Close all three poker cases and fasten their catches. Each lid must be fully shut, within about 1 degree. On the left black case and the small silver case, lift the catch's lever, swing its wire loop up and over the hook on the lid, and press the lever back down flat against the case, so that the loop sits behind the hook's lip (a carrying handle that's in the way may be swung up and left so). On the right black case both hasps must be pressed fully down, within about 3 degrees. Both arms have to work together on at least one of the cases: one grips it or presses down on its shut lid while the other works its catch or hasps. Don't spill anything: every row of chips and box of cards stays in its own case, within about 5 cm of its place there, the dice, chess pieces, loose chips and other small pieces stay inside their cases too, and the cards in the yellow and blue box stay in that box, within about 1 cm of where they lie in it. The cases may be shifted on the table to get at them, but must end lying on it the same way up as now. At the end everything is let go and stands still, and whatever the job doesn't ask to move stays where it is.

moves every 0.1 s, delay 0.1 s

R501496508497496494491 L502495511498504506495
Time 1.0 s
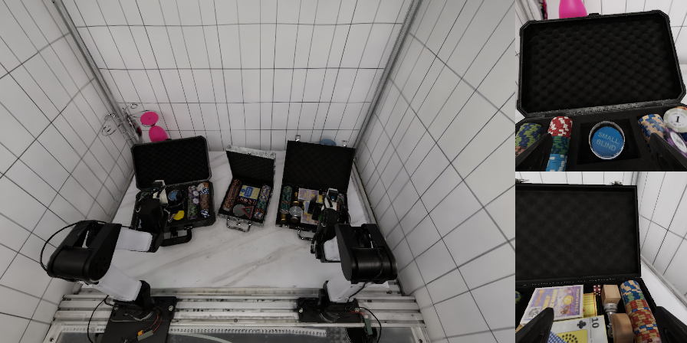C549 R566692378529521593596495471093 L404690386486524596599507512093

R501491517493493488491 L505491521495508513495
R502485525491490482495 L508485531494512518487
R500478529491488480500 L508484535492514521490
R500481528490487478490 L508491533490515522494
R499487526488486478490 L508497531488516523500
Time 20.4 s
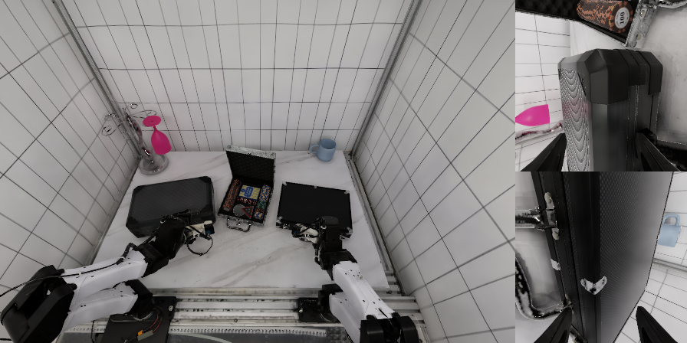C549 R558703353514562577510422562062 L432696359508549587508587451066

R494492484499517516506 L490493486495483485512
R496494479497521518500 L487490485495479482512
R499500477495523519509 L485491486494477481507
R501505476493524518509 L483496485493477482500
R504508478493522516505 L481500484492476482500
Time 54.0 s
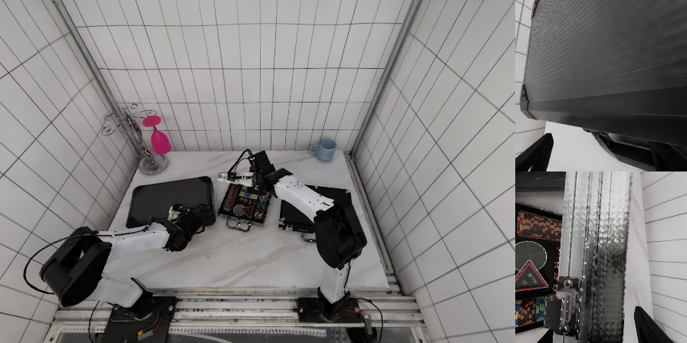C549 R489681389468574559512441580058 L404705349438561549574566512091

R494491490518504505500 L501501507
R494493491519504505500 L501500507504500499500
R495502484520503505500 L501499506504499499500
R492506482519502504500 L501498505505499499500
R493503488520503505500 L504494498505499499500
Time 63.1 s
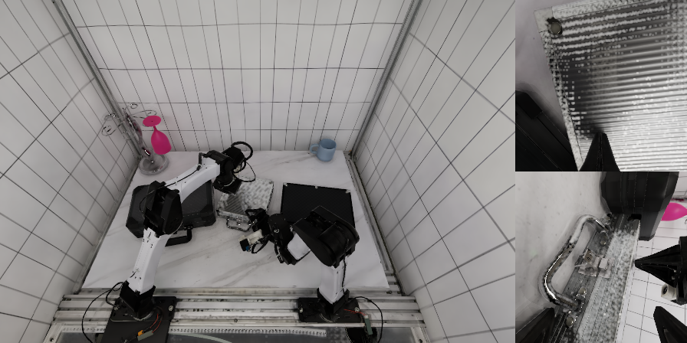C549 R488708364434537566473407525092 L467703393502598519591506460000

L504521504499500495500
L504522504499500495500
L503522504498500495500
L503522504498500496500
L503522504498500496500
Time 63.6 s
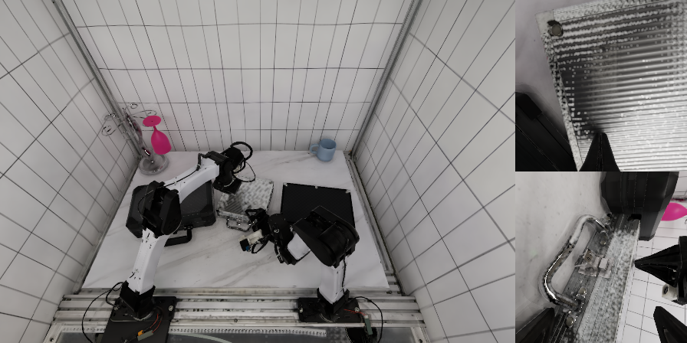C549 R488708364434537566473407525092 L467703394503598521591506460000

L503522503497500496500
L503522503497500496500
L503523503497500496500
L502522502497500496500
L502523502496500497500
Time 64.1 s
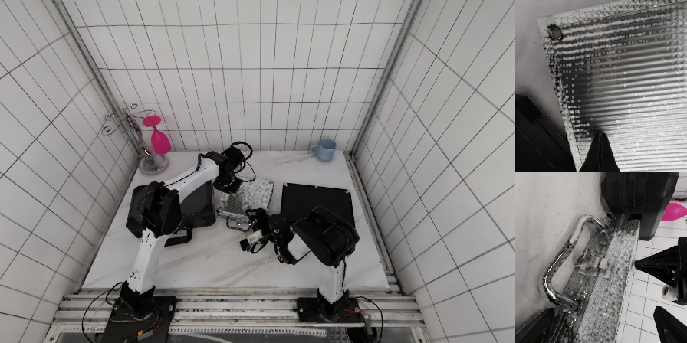C549 R488708364434537566473407525092 L467703394503598522592506460000

L502522502496500497500
R497500501 L502525502496500497500
R494500502 L502527502496500497500
R493499503 L502527502496500497500
R491499504 L502527501496500497500
R491499503 L502527501496500497500
R491501503 L501527501496500497500
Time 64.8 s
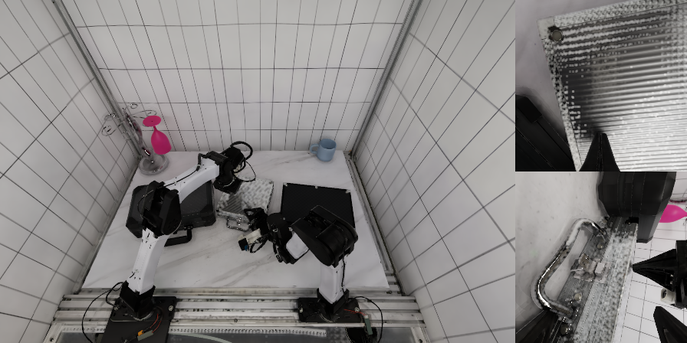C549 R486708364434536565473407525092 L467703394503598522591506460000

R493499503 L501527501496500497500
R494498503 L501527501496500497500
R495497503 L501527501496500497500
R495497503 L501527501496499497500
R495497503 L501527501496499497500
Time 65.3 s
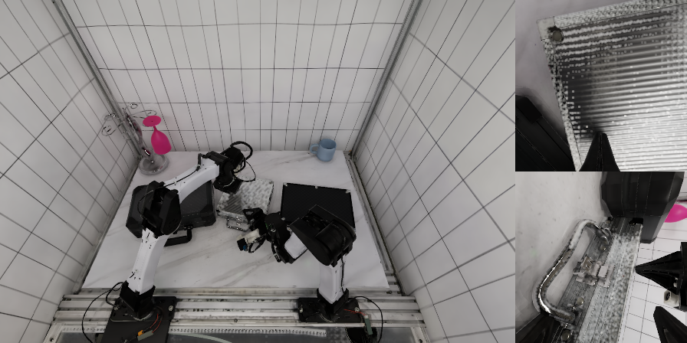C549 R485709365435538566472407525092 L467703394503597522591506460000

R495497503 L501527500496500497500
R496496502 L501527500496500497500
R497495502 L501527500495500497500
R497495502 L501527500495500497500
R497495501 L501527499495500497500
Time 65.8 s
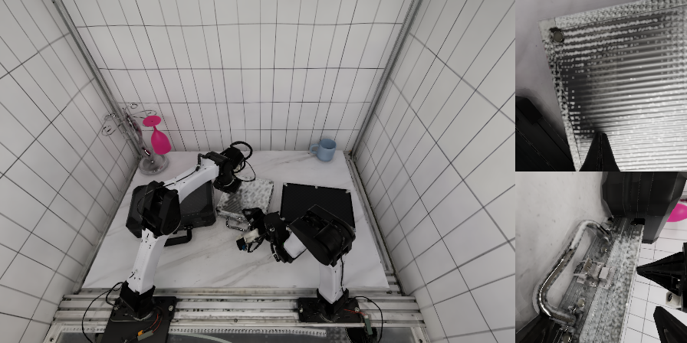C549 R485709365435538566472408526092 L467703395504597523591506460000

R498495501 L501527499495500497500
R497495497 L501527499495500497500
R496495494 L501527499495500497500
R496495490 L502527498495500497500
R495495487 L502527498495500497500
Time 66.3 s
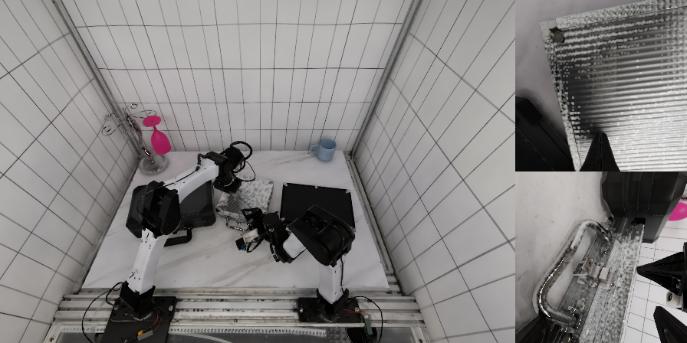C549 R485709365436539567472408527092 L467703395504597523592506460000

R494495483 L502527498495500497500
R495495481500498502500 L502527498494500497500
R500495486 L502527498494500497500
R507498491 L502527498494500497500
R508496494 L502527498494500497500
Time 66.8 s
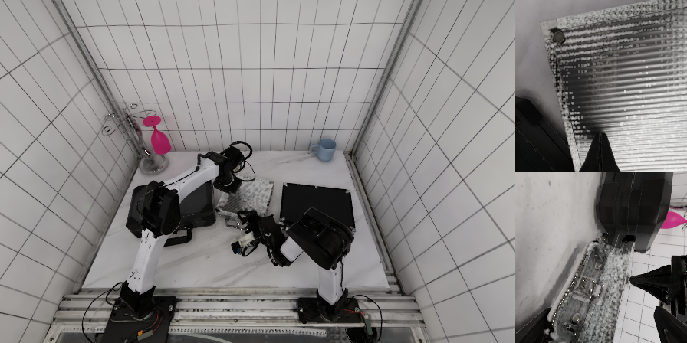C549 R480707361434536565473407525092 L467703395504597523592506460000

R508493495 L502527498494500497500
R506490495 L502527498494500497500
R504489497 L502527498494500497500
R505495497 L502527498494500497500
R506502498498502497500 L502527498494500497500
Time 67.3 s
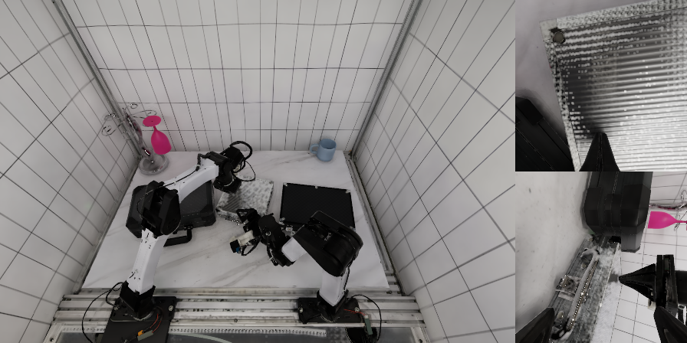C549 R479701361433533566476406523092 L467703395504597523592506460000

R509510497497502496500 L502527498494500497500
R509511496496502496500 L502527498494500497500
R509511497497502496500 L502527498494500497500
R509511497497502496500 L502527498494500497500
R508509497498501496500 L502527498494500497500
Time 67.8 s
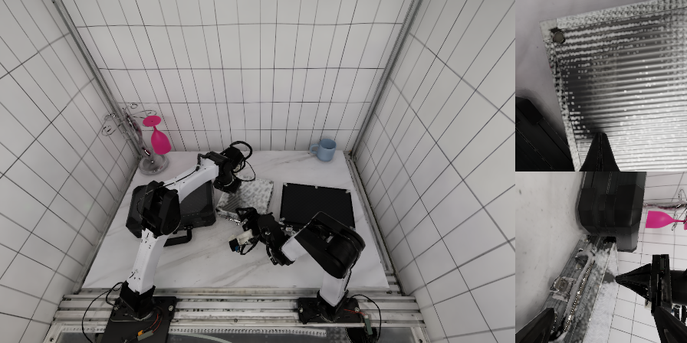C549 R479701361433534566476406524092 L467703395504597523592506460000

R508507497498501497500 L502527498494500497500
R506505497 L502527498494500497500
R504504498 L502527498494500497500
R502502500 L502527498494500497500
L502527498494500497500
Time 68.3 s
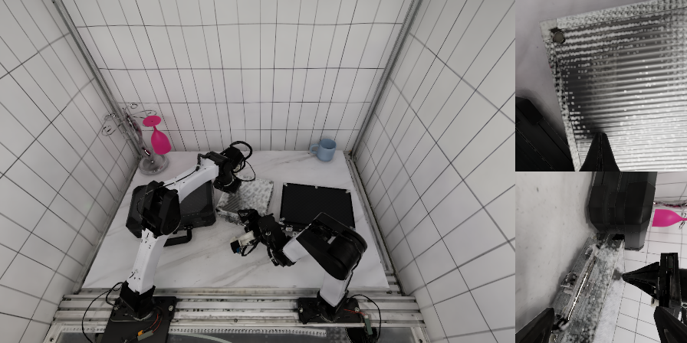C549 R481703360435537566474407526092 L467703395504597523592506460000

L502527498494500497500
L502527498494500497500
R500496501 L502529498494500497500
R500492503 L502531498494500497500
R501491505 L502531498494500497500
R501490508 L502531498494500497500
R501491509 L502531498494500497500
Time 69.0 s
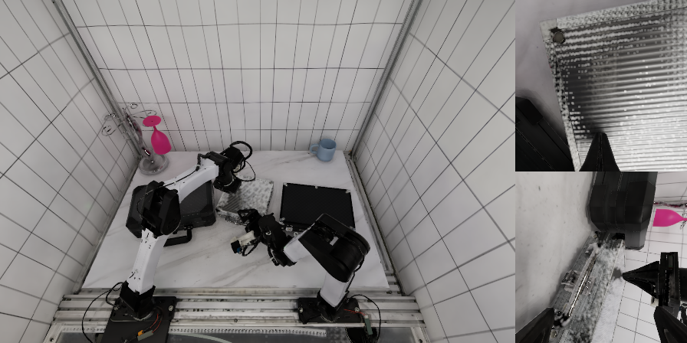C549 R481702360435538566473407526092 L467703395504597523592506460000

R500492511 L502531498494500497500
R499492512 L502531498494500497500
R497492511 L502531498494500497500
R496491509 L502531498494500497500
R495492507 L502531498494500497500
